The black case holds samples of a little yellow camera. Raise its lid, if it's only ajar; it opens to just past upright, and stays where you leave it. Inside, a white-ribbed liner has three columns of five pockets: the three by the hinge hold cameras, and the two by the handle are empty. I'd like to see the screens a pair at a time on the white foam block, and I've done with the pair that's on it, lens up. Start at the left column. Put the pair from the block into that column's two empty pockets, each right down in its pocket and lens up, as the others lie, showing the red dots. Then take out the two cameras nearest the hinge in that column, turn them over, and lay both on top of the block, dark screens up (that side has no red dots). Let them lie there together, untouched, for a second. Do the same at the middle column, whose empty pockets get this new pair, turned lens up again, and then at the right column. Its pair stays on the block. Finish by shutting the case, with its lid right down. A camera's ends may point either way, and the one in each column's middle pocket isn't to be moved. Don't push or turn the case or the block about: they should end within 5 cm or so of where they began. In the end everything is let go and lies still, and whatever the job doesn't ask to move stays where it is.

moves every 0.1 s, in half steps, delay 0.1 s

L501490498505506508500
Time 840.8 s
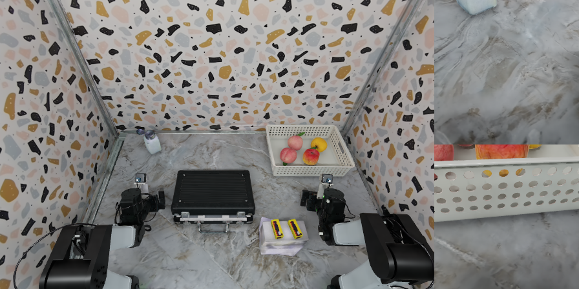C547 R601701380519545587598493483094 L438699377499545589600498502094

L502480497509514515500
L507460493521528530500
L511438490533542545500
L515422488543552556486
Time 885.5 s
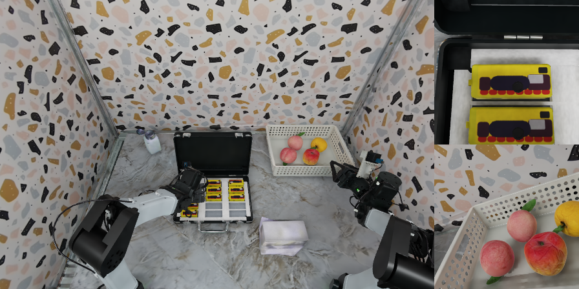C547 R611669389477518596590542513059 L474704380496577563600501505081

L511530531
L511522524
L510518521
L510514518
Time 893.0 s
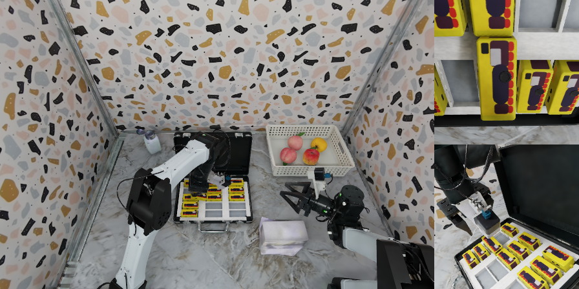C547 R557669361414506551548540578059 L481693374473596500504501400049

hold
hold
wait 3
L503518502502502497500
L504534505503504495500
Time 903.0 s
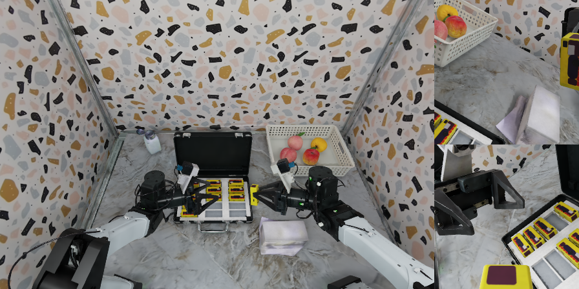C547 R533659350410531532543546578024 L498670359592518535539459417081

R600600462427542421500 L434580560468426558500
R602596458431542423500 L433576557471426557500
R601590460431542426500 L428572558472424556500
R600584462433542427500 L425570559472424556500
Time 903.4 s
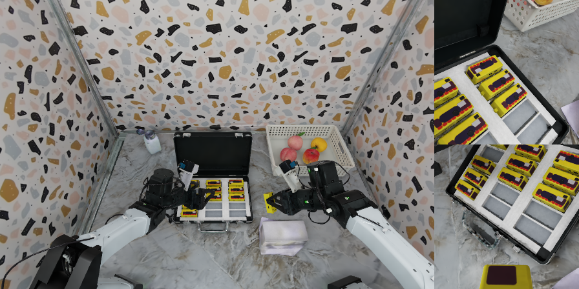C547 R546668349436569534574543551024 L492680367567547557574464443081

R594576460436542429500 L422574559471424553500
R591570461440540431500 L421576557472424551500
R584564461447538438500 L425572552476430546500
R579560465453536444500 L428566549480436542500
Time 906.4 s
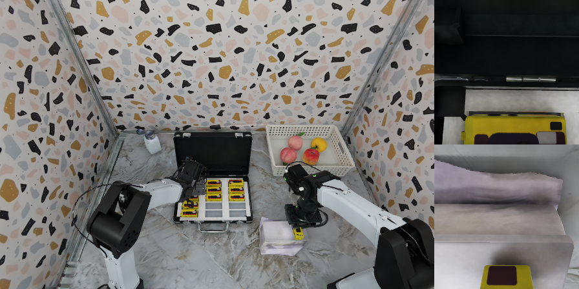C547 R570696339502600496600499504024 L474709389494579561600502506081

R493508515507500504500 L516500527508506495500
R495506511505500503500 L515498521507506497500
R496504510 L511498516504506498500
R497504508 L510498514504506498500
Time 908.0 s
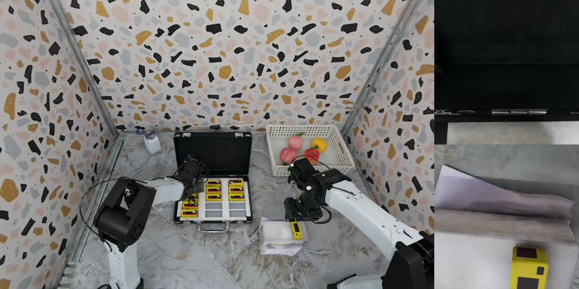C547 R566687343489599509599510511050 L476710394498577564600500503059

R444462502534462550507 L499452494
R438462508538460552500 L499434494
R435458516543460556500 L507410459501498491490
R433454519545460559500 L517392425502498482490
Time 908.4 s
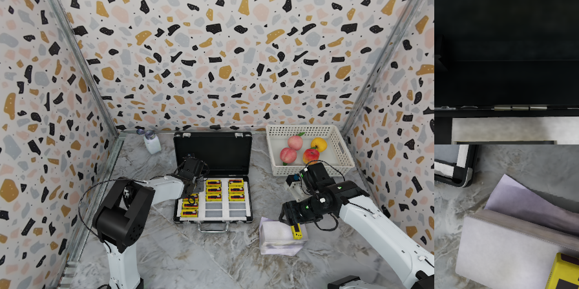C547 R560683341465592519591529528059 L475708393497579562600502503059

R431452520547458561500 L539390401496494457490
R429446519550458560500 L559408388489492436490
R429442519551458561500 L569436395479490421490
R430436517553458562500 L571454398473488412490
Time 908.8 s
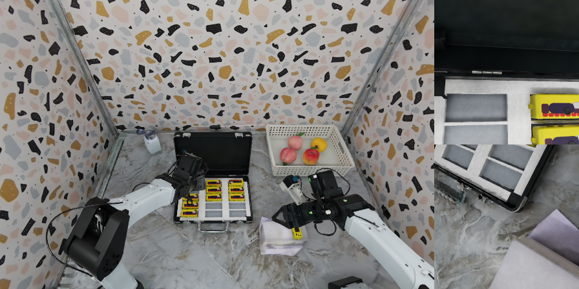C547 R552682342439575525575545547059 L481690382512576563598481504059

R432434518555458563500 L576458406472488409490
R433430517557458562500 L583450410475488406490
R434428515556460561500 L587440418477490402490
R437426514554462560500 L590430425481488400490
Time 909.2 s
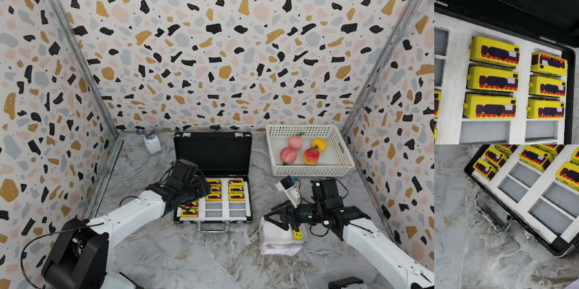C547 R543679344418551525553552567059 L491686369539574555582445515059

R442430513552464557500 L589422431483488399490
R447428509549466553500 L587418434485488400490
R449428506548468547500 L579416443486490406490
R453428503546472543500 L570416452489490413490
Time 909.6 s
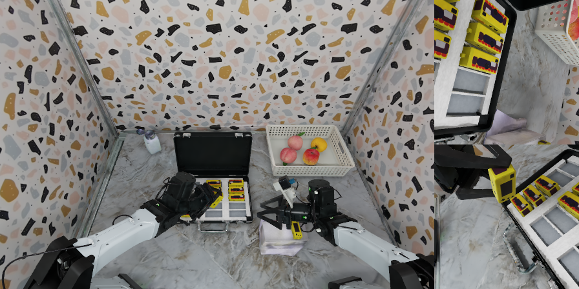C547 R536676346405526519531550581059 L503680357564557551551418527059

R457432501540476537500 L560418462493490422490
R462436500538480534500 L550422466495490430490
R468440499533484526500 L538426474497492441490
R472448496528488520500 L528430482501492451490
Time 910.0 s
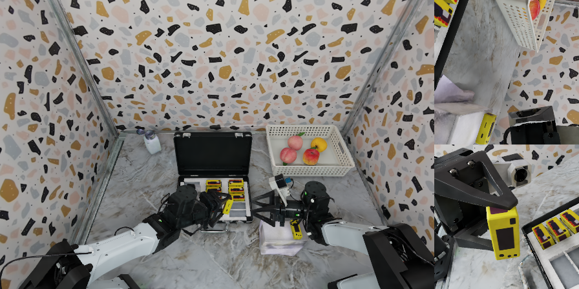C547 R530673347401509512515544589059 L512675350577539550523409535059

R483456494522492514500 L514440492505492463490
R490466496515496510500 L505452496504494474490
R496474500513498506500 L499462497505496482490
R496482500510498504500 L498470496504496486490
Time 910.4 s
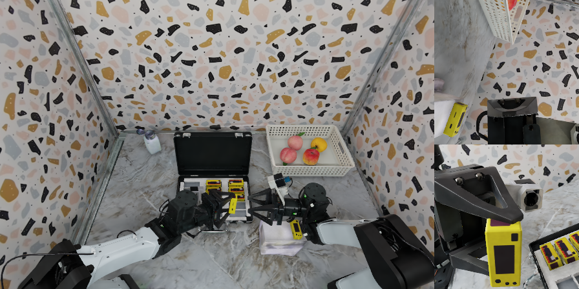C547 R527669346400503509509538592059 L515671349581529552510407537059

R496484500508498503500 L498472496505498489490
R496486500508498503500 L496476495506498490490
R497486501505498503500 L498478496505498492490
R497488501 L499486497503498495490
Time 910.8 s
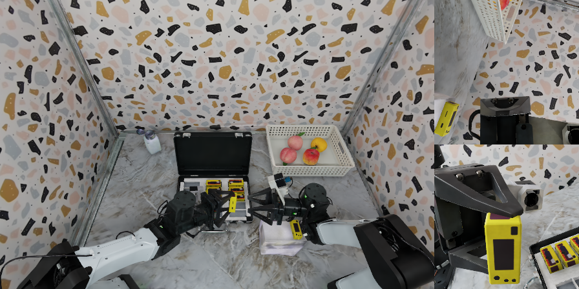C547 R527668346400502509509536593059 L515668349581525553506407536059

R499492502 L501492498
R499494502
R499496502
hold
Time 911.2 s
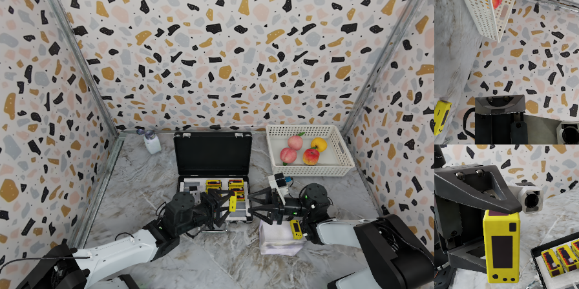C547 R527667346400501508508535593059 L515667349581523554504406535059

hold
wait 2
R483496501502500501500
R466490502
R453488503502502504500
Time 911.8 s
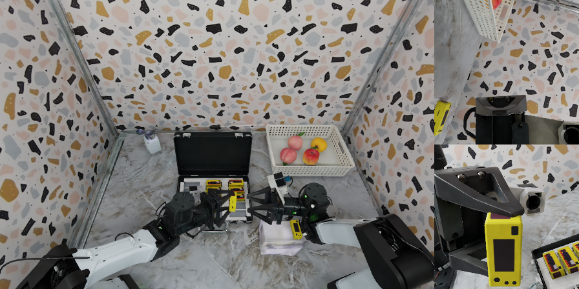C547 R525666345400500506506535594059 L515667349581523554503406535059

R450488511502506504500
R462496516501510503500
R469496518501512503500
R482496517502512501500
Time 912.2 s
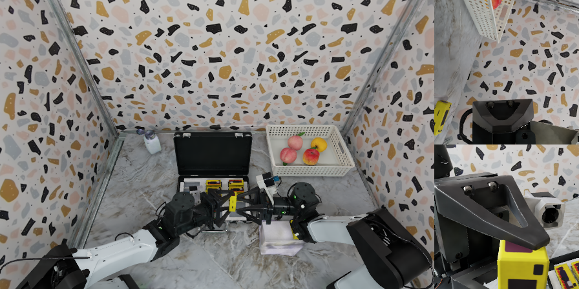C547 R517665344400499504503534594059 L515667349581523554503406535059

R488496516502510501500
R493498515502508501500
R497500512500506500500
R500502512500506500500
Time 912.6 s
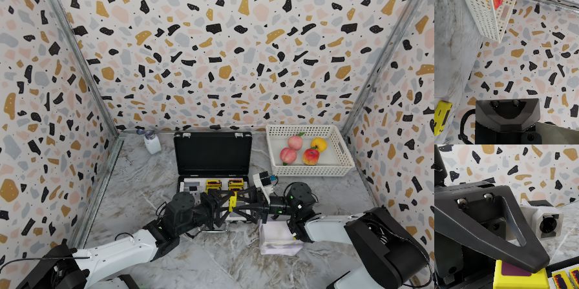C547 R515665345400498506505533594059 L515667349581523554504406535059

R499500509
R499500509
R499500509
R500500507500504500460
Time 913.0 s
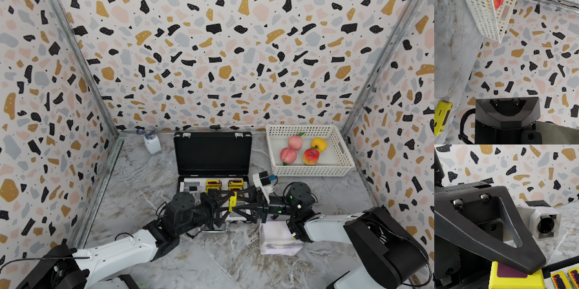C547 R515665346400498507506534594059 L515667349581524554504406535059

R500500504500502500460
R501500503500502500477
R499500497500500500493
R499500497500500500494
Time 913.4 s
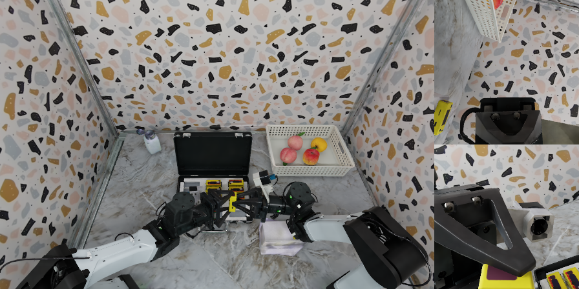C547 R515665347400498509508534594024 L515667348581523554504406535059

R499500497500500500494
R499500497500500500504
hold
L500500500500500500536
L500500500500500500536
L500500500500500500525
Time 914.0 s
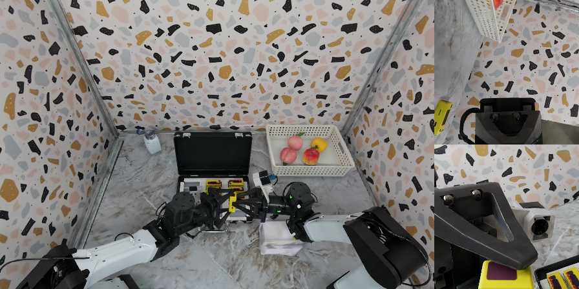C547 R515665347400498508507534594024 L515667348581523554504406535081

hold
R503500502
R503500502
R522502500499502497500 L492500497
R537504497496502495500 L485498498
R552514493485512479500 L469498490
R558522487473520464500 L456504484
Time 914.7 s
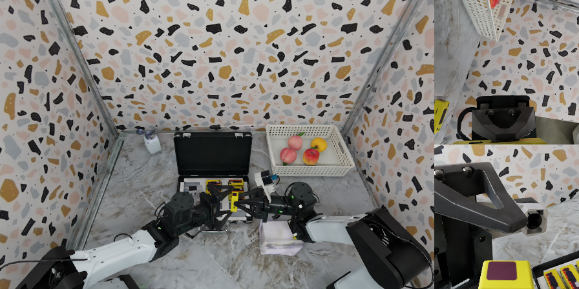C547 R517665347401500511511535593024 L514665348581522554503406534093

R557534481461526449500 L437514484496510502500
R557556484447534438500 L428520483494518501500
R556578493438540430500 L430528487494532498500
R560586491432544424500 L445532482492544495500
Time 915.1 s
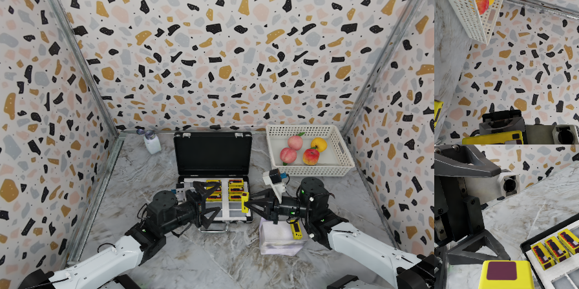C547 R525662346405519523529540587024 L503662349581518555499405531093

R565586484432544424500 L462532478493554493500
R565580475434542425500 L472526473495558490500
R572572472438542425500 L479516470498556489500
R572566472438544425500 L479502473501552487500
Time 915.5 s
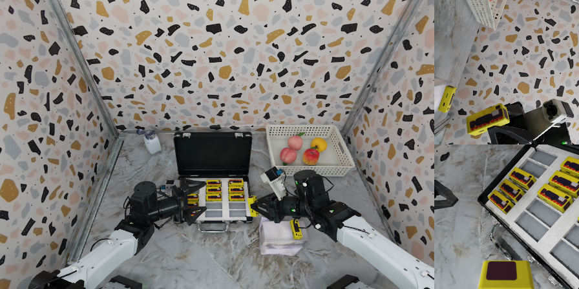C547 R532670346424556532561546564024 L493666351590517541502407536093

R575564472440546426500 L482492477504546486500
R576560470440548426500 L483486482507542485500
R578556471442546430500 L485488483507536488500
R576548470447546434500 L485492486505532492500
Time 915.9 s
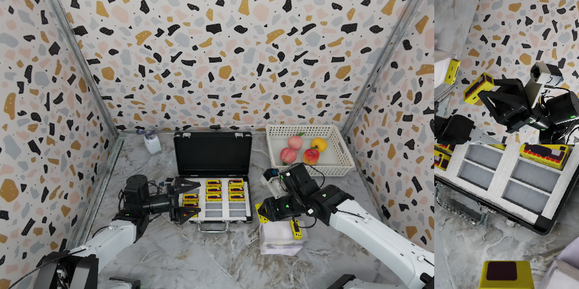C547 R540677344454585526586534539024 L489667351596512524502407537094

R570546471453542439500 L487494487504526493500
R564540467457538444500 L489500488500522493500
R554538470463532453500 L492508486496516495500
R548536473468528461500 L496510488493512496500
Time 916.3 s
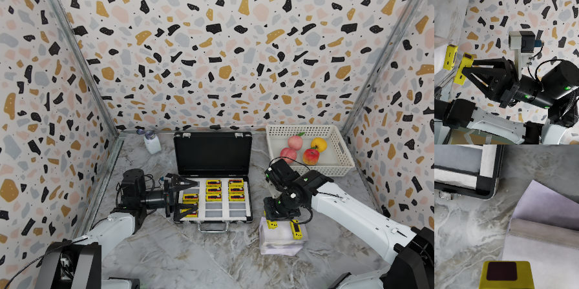C547 R547685342483598511598515516024 L487665350598508515503405532094

R537534476476520471500 L498504492495508497500
R526530481482514479500 L497504493495506497500
R517516485490510486500 L498504496494504498500
R511510486492506490500 L498504496494504498500
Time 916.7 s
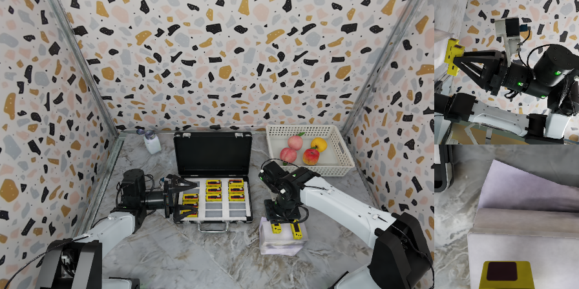C547 R551690341496600503600503506024 L487665349599508513503405532094

R511506486493504493500 L498504499494504498500
R511506486492502495500 L498504499
R510506485492502495500
R510506485492502495500
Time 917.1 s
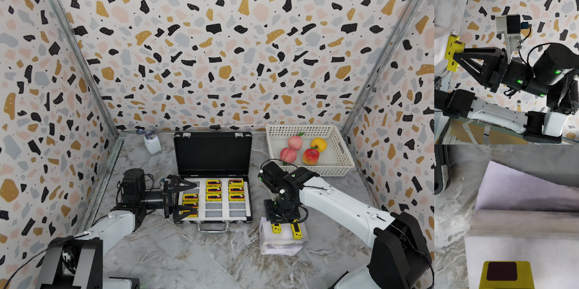C547 R551690341497600503600503505024 L486666349599507511503406535094

R509506486492502495500
R507506488493502496500
R505504492
R503502495
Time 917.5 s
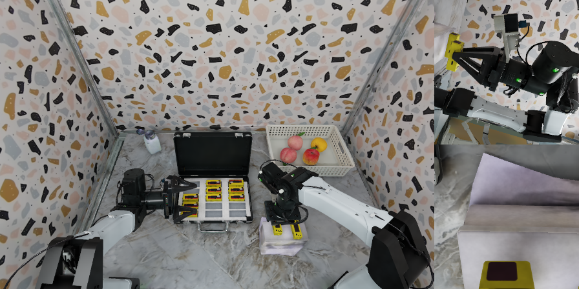C547 R552691340499600500600501504024 L486666349599507510503406535094

hold
hold
hold
R501516498
R504532498
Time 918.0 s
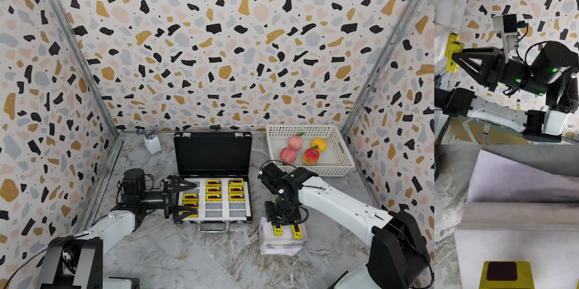C547 R553691339500600499600500504024 L486666349599507510503406535094

R503536499
R497532508
R491520514507500504500
R490514515507500504500
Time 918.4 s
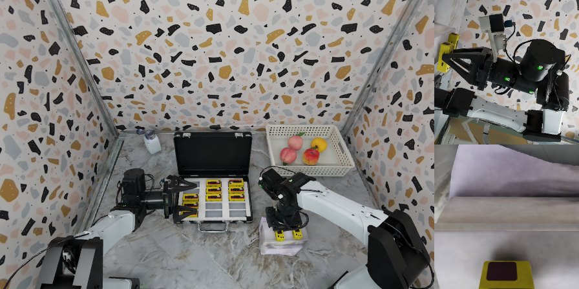C547 R554697337501600497600499504024 L486666349599507510503406535094

R491510514505500503500
R493506512
R494504510
R495504508503500502490
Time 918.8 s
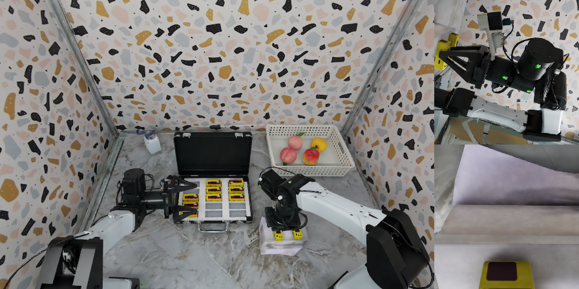C547 R554697338501600498600499504025 L486666349599507510503406535094

R497504508
R497506508502500501504
R496506507502500501524
R496506507502500501523
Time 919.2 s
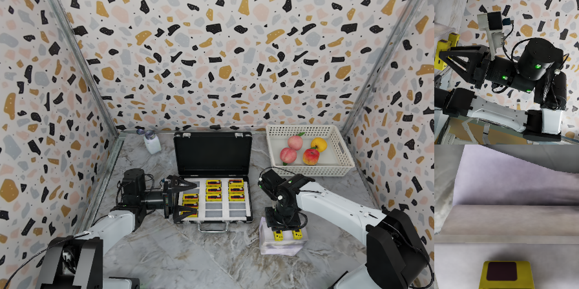C547 R554697338501600498600499504028 L486666349599507510503406535094

R497504505502500501515
hold
R500496500
R501496498
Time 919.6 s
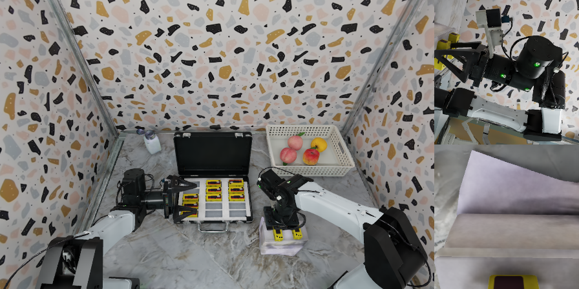C547 R553699339500600499600500504047 L486666349599507510503406535094

R502474497500500500513
R501452498500500500513
R502416494500500500507
R499386490
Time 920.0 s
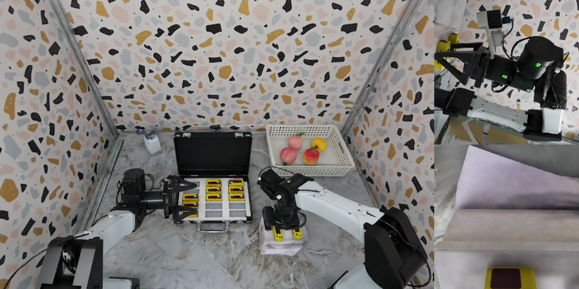C547 R553695339501600498600500504059 L486666349599507510503406535094

R503404476 L500498500
R510436461
R513482465
R509506482
